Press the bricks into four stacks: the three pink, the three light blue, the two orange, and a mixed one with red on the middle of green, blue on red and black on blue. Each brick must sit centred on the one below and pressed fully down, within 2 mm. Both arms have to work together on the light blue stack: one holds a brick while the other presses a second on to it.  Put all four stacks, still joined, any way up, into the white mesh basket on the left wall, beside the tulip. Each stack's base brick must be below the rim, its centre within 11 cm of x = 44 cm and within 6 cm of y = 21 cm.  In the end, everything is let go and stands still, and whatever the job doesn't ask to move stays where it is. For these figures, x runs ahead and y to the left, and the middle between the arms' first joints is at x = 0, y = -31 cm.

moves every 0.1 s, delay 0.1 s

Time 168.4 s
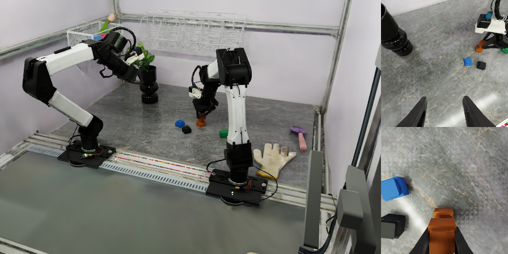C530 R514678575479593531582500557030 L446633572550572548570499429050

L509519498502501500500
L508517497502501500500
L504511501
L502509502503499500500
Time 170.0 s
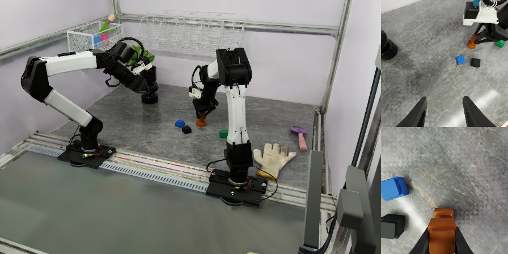C530 R514678575479593531582500557030 L453642568554572544564499423050

L497502503
L498500502
hold
hold
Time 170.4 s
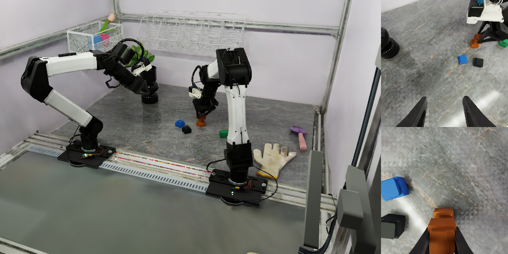C530 R514678575479593531582500557030 L452643569553572545565500424050

hold
hold
hold
R502500501
R504501502
R503501502
R503501502
R502501501
R503501502
R503501502
R502500501
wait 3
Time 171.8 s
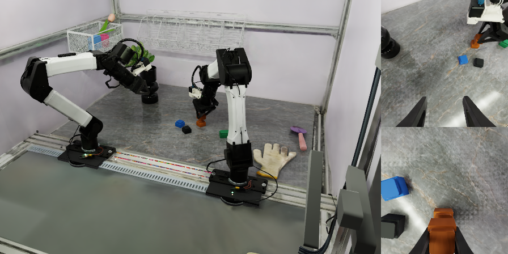C530 R514678575479593531582499557030 L452643569553572546565500424050

hold
hold
hold
hold
R498500500
R496501500
R496501500
R497501500
R498501500
R498501500
R498501500
R498501500
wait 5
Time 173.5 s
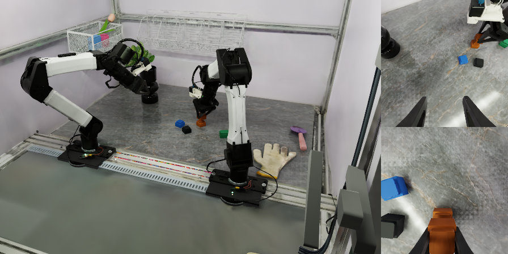C530 R514678575479593531582500557030 L452643569553572546565500424050

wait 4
R503503501
R505505502
R504506501
R504507500
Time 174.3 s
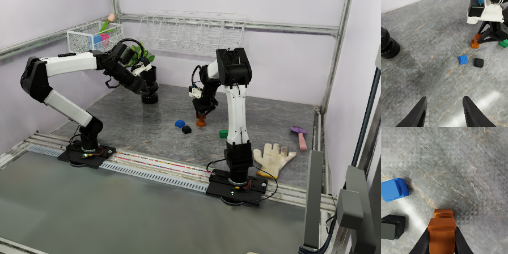C530 R514678576479593531582499557030 L452643569553572546565500424050

R503509499
R504510498
R504511497
R504511496
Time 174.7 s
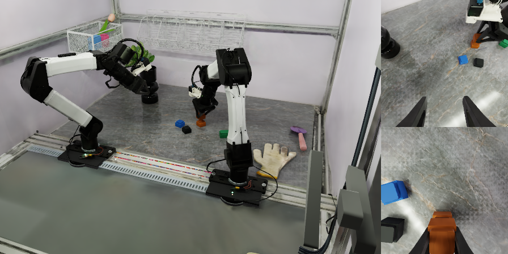C530 R514678577479592533582499557030 L452643569553572546565500424050

R505512496
R505513495
R505514494
R504514493
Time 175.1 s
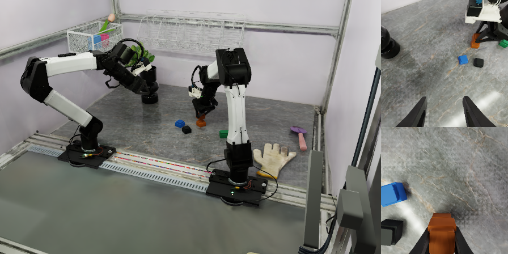C530 R514679577479592533582499557030 L452643569553572546565500424050

R505513494
R505511494
R505511494
R504510494
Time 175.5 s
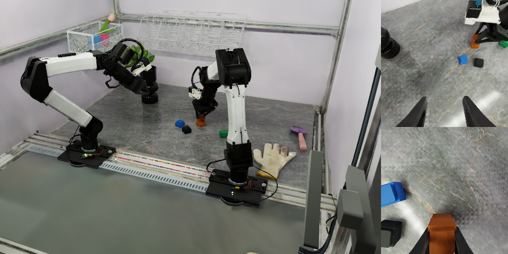C530 R514680577479592533582499557030 L452643569553572546565500424050

R504510494
R504509494
R503505496
R503503498
